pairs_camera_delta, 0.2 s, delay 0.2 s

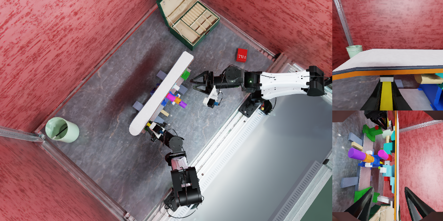R 129 -118 1154, -96 5 28, -27 -34 -90, 63. L -96 55 1172, -81 -58 10, 59 -79 16, 14. Camera 1323, 0 -20 -98

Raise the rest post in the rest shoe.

R: position x=+0 y=+0 z=+0 grip=+1 | L: position x=+4 y=-12 z=-40 rotation rx=+5.6 ry=-0.7 rz=+1.1 grip=-6
